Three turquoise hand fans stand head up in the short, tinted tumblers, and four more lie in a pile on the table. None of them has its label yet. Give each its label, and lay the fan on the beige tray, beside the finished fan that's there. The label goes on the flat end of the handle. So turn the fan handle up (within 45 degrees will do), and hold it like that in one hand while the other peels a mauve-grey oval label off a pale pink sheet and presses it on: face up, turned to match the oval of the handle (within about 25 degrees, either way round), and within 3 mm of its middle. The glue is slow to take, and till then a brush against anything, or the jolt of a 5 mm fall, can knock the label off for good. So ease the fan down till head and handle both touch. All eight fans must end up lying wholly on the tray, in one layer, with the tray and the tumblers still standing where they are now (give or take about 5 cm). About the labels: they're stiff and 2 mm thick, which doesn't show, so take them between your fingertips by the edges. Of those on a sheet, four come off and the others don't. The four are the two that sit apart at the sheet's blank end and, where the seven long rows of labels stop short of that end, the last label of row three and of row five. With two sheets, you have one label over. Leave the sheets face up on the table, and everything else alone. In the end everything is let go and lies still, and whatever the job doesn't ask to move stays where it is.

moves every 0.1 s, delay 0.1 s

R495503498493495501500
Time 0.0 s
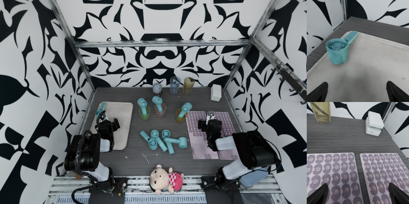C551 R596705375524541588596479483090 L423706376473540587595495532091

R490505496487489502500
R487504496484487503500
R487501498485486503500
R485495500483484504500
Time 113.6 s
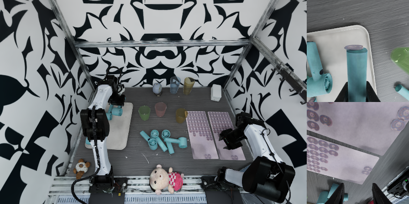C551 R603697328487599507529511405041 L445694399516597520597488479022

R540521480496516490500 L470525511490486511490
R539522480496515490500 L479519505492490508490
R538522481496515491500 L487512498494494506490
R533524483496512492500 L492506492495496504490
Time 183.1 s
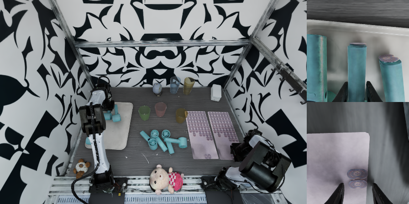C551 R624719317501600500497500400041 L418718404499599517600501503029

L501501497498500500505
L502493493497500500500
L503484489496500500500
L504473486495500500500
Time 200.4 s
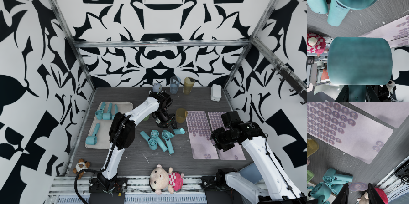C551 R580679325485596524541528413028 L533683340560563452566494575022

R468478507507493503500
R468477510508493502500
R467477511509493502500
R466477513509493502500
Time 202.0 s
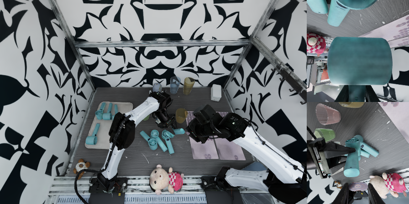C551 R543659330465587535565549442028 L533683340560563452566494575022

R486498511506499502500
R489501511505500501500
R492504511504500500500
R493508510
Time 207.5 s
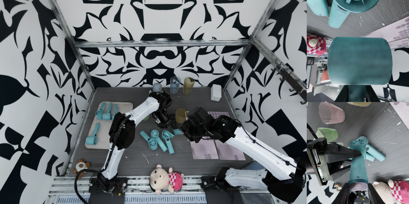C551 R538664333464585539566552446028 L533684340560564452566495575022

R505492496 L501498499
R505492496
R504493497
R504494497
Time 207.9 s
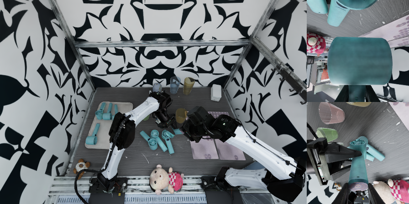C551 R539664333465585538566552446028 L534683340560563451566495575022

R504494497
R504495497
R503495498500500501500
R503496498
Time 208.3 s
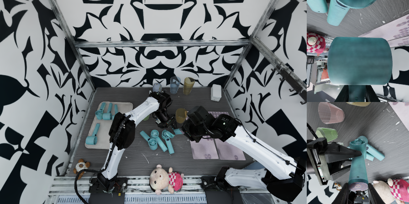C551 R539663333465586537566551445028 L534683340561563451566495575022

R502497499
R502498500
R501499500
hold
hold
R501500500
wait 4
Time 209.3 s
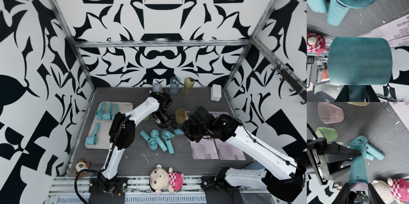C551 R539664333464586537566552445028 L534683340561563451566495575022

hold
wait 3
R499499502
R498500504
R498501504
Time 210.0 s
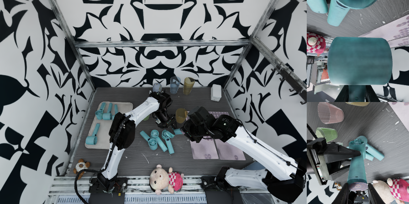C551 R539664333464585538566552445028 L534683340560563451566495575022

R498502503
R498503502
R498503501
R498502501
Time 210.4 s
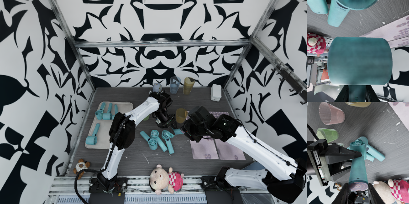C551 R539664333464585538565552445028 L533684340560563451566495575022

R498502501
R498502501
R498502501
R498501501
R498501501
R498501501
hold
L501498500
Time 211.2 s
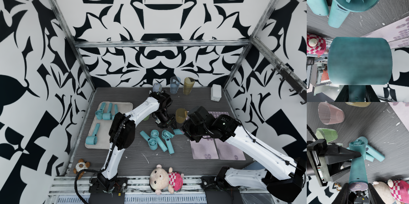C551 R539664334464585538566552445028 L533684340560564452566495575022

L501498500
L501498500
R499499500500500500514 L501498500
R499499500500500500509 L501498500
R499499500500500500505 L501498500
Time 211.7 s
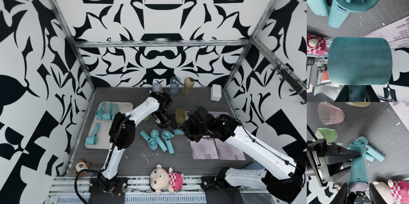C551 R539665334464585538566552445035 L533684340560564452566495575022

R501498499
R502497498
R502498498
R502498498
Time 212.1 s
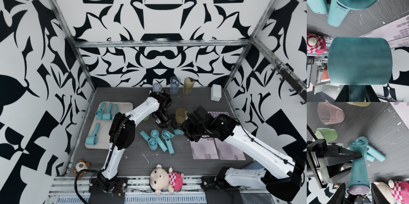C551 R538665334464585537566552445037 L534683340560563451566495575022

R502498498500500500504
R502498499
R502498499
R501498498
R501499499
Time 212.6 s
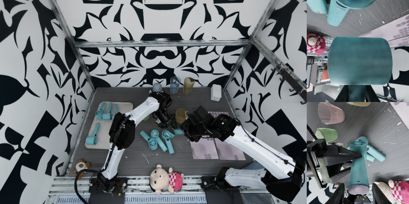C551 R538664334464585538566552445040 L534683340560563452566494575022

hold
hold
hold
R504496496
R507492493499500498500
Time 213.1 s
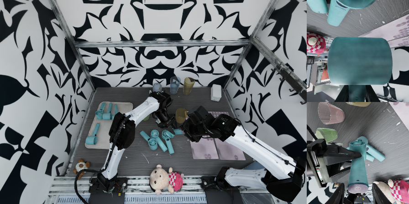C551 R539664334464586537566552445040 L534683340560563451566494575022

R509484492500500499500
R509479492
R520494492497503499500 L485501505507503503490
R530510492494506497500 L471501511514506506490
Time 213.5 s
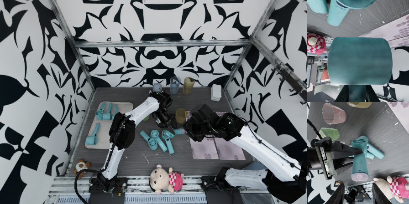C551 R541658332463585538565553446040 L533683340560563451566494575022

R526517492493505497500 L473501509514506507490
R528524493492506495500 L465497515519506507490
R528527494491506495500 L460491518522506507490
R523524495492505496500 L467490514519505506490
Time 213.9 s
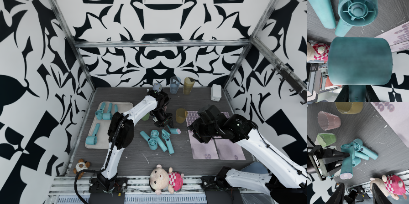C551 R549660330467587537562550439040 L527684343555571456570490571022

R525523494492505496500 L463490515519505507490
R527523493492505497500 L461494516520506508490
R535528493491507496500 L456494519522507510490
R537530492490507496500 L452493521523507511490
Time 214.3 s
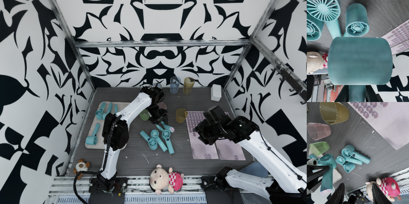C551 R558665330472590535557545431040 L518681348550580467573481565022

R535530491490507496500 L451493521523508511490
R535530491490506496500 L451494521523509512490
R534530490490506496500 L451496522522509512490
R535529490491506496500 L451497523521509513490
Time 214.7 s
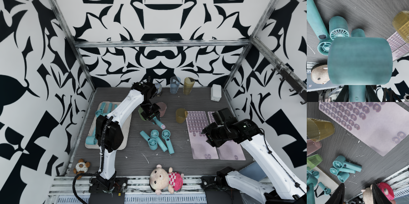C551 R570672329479593531549537421040 L506677355544588482578473556022

R534529490491506496500 L451499524520510513490
R534529490490506496500 L452499525519510514490
R534529490490506496500 L453500526518511514490
R534529489490506497500 L453500528518511514490
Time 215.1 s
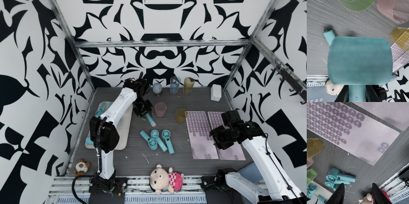C551 R583679328487595527540530414040 L494676362535593493584472546022

R535529489490506497500 L454499530518511514490
R534529489490506497500 L455498533518512514490
R534529490491506497500 L457499536518512514490
R534529491491507498500 L459501539517512514490
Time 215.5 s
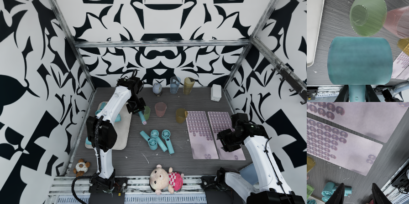C551 R595686325492598521530522407040 L482677368526597501590475535022

R535528492492507498500 L459506540516512514490
R536528493492507497500 L460511541514512515490
R537529492493507496500 L460518542512512515490
R538529491493507496500 L461520544512512516490
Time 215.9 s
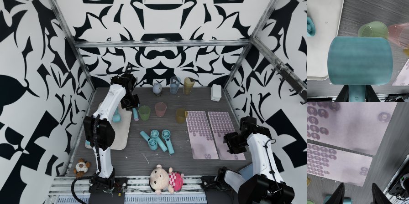C551 R606693323496599514519515403040 L472677376519598509595479523022

R539528490493508496500 L462522544512512516490
R539528490492508497500 L463522545512513516490
R538528490492508497500 L464523545512513516490
R536529489493507497500 L464525545511513517490
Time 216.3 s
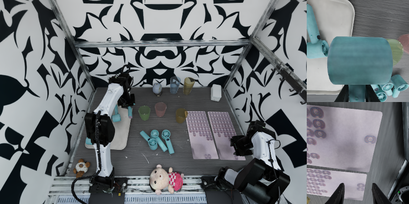C551 R618700321499600509507509401040 L463683386511598514599487511022

R530529490494506497500 L466527543511512516490
R525529491495505498500 L468527541510511516490
R515523493496503499500 L475520533509507513490
R510522494496502499500 L477524525506505512490
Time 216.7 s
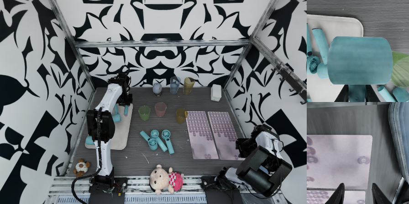C551 R628707319502600505499505400040 L456690395504598519600496499022

R506520494497501499500 L479526519504503510490
R503521493496501500500 L479528516502502510490
R502518492496501501500 L480524515502501509490
R500518492496501501500 L483517513503501508490
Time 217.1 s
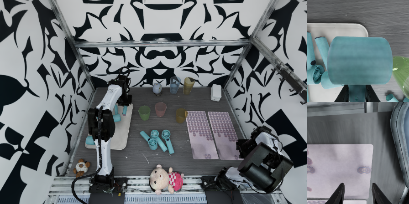C551 R630711319503600505498505400040 L453695398501598520600500495022

R499519492497501501500 L486512511503500507490
R497520491496501502500 L487509510503500507490
R497517491496501502500 L487508509503499507490
R497516491496501502500 L487508509503499507490
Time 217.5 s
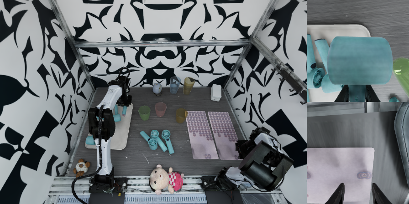C551 R630714319503600504497504400040 L453696399501598521600501494022

R495516490496501502500 L487508509503499506490
R494517488495501503500 L489508507502499505490
R494515488495501503500 L492506505501499504490
R495513489495501503500 L495504503
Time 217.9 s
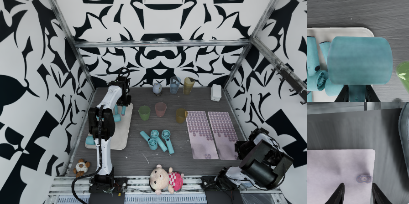C551 R630716319503600504497504400040 L450698400497597523600505494022

R495510490496501502500 L499501501
R495510490496501502500
R495509490496501502500
R495509490496501502500
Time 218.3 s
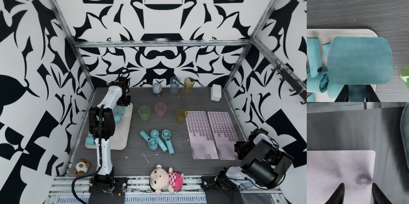C551 R630717319503600504497504400040 L449699401494597523600507495022

R496507491496501502500
R498505494497501502500
R499502497
hold
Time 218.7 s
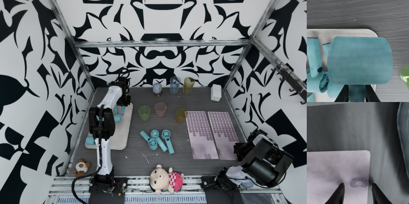C551 R629719317501600501497501400040 L449699401494597523600507495022

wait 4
L501508503501500498490
L501517506503500497490
L501526506503500497490
L500528507503500497490
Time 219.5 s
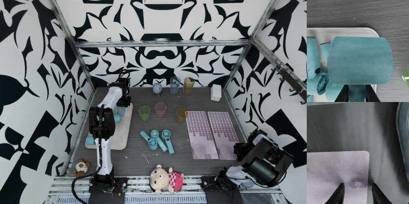C551 R629719317501600500496500400040 L449702400495597522600507495022

L500524509504500498490
L499522510504500498490
L498522508503500499490
L498521506
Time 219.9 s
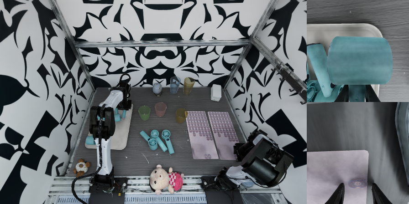C551 R629719317501600500496500400040 L449710400496597522600506495022

L498518505
L498515504501500499490
L498513505
L498512504
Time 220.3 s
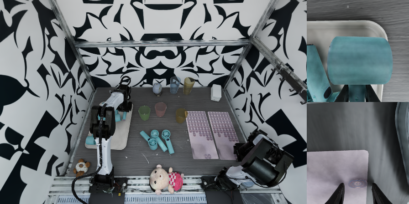C551 R629719317501600500496500400040 L449714400496597523600506495022

L497513503500500499490
L497513502
L497510502
L497508501499500500490
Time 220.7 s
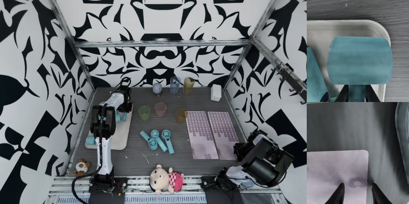C551 R629719317501600500496500400040 L449717401496597522600505495022

L498506501
L498506501
L498506501
L498506501
L498504501500500499507
L498501501
L499500501500500500514
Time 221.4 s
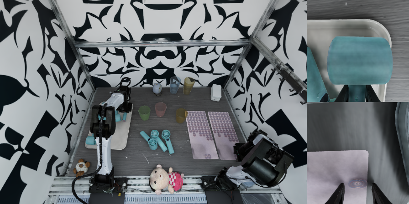C551 R629719317501600500496500400040 L449717401497597522600504494022

L499499501500500500506
L499498501500500500510
L499497502501500500505
L499488498500500500500
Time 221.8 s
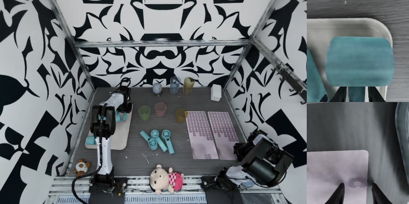C551 R629719317501600500496500400040 L449718400497598522600504494034

L500480493499499500500
L500468490
L501457489499499500500
L502446487501499501500
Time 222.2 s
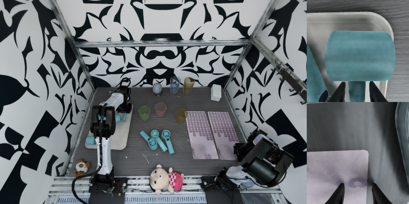C551 R629719317501600500496500400040 L449717398497598518600504494036

L504438485504498502500
L507439479506497503509
L508443475506495504509
L513455468506495505505
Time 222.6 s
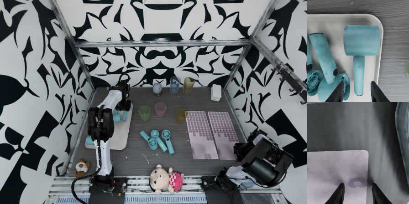C551 R629719317501600500496500400040 L449703396496598521600505496043

L514466463505494506500
L515474459504493507500
L516475461505492507500
L518477462507492506500
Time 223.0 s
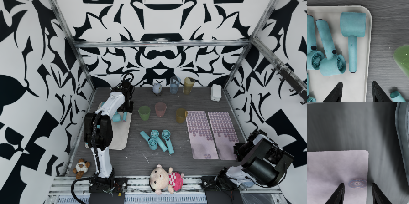C551 R629719317501600500496500400040 L455695386491597524599510498045

L519478463507491506500
L521481465508491506500
L523483469509491506500
L524488469508491506500
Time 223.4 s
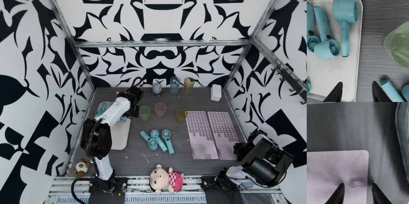C551 R629719317501600500496500400040 L464691375485595528599515502045

L525489471509491506500
L525491473509491506500
L525491473510491506500
L525492474510491505500
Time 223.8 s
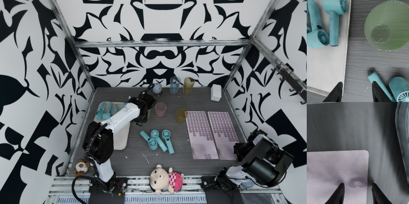C551 R629719317501600500496500400040 L477691367480592533598519506045

L524495475510492506500
L523498476510492506500
L523502477509492507500
L524504478509492507500
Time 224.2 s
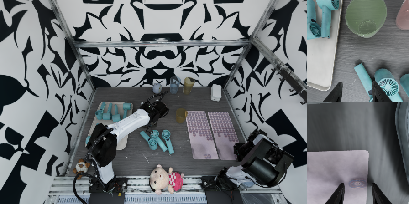C551 R629719317501600500496500400040 L488691359477589540597520510045

L525502480510493506500
L527498482512493505500
L527497482512494505500
L527498482512494505500
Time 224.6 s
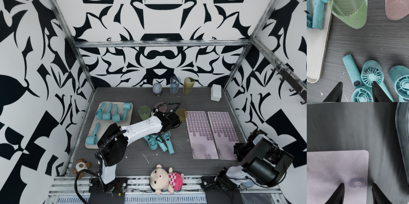C551 R629719317501600500496500400040 L500695352473585544596524513045

L526500482512495506500
L524501482513495506500
L524501483513495506500
L523503483513496506500
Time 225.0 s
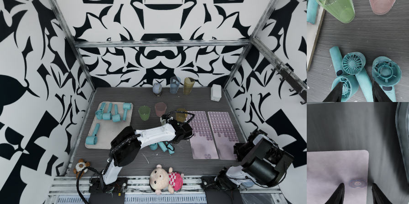C551 R629719317501600500496500400040 L512699346469581551595525517045

L523504484513496506500
L520505485513497506500
L517504487512497506500
L511500491511498506500
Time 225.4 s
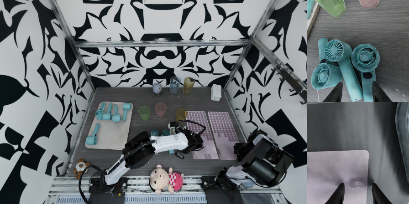C551 R629719317501600500496500400040 L523704340467575557594526521045

L507498494509498505500
L504496495508499505500
L502495496507500505500
L501495495506501505500
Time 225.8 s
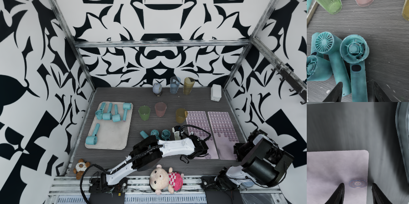C551 R629719317501600500496500400040 L528708338465572560594525524045

L501495496505501506500
L501495496505501506500
L501495497505501506500
L499495496505502506500
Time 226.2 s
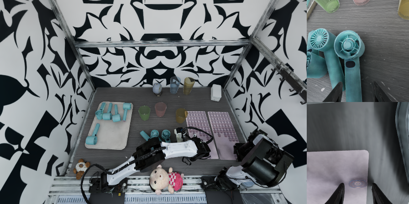C551 R629719317501600500496500400040 L531710337465571561594525525045

L498494496504502505500
L496492497504502505500
L495491499504501505500
L495490499504501505500
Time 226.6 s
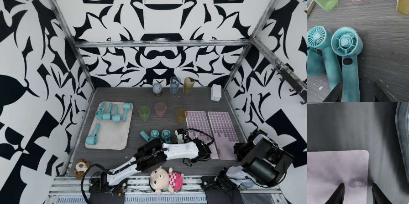C551 R629719317501600500496500400040 L532711336465570562594526524045

L495491500504501505500
L494491499504501505500
L495492499503501505500
L496494499502501503500
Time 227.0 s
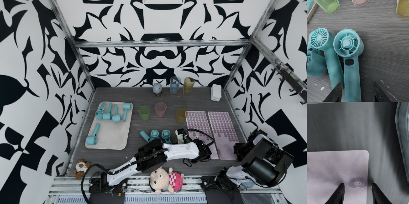C551 R629719317501600500496500400040 L531709336464568564593527524045

L498497500
L498499500
hold
hold
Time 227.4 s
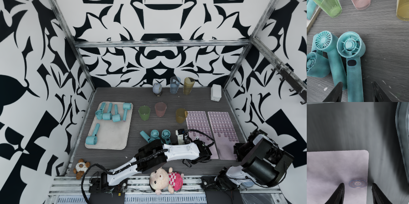C551 R629719317501600500496500400040 L531708336463566565593528524045

hold
L494505504499498503500
L488511509498496505500
L485515513497494506500
L485518516497493507500
L486517516498493505500
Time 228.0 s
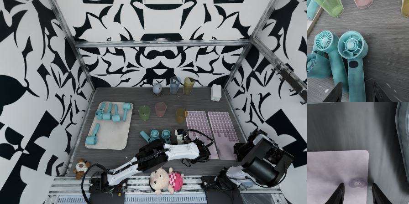C551 R629719317501600500496500400040 L528711337459565564591533526045

L489514514498494503500
L492510510499496502500
L494508508499496501500
L494509508499497501500
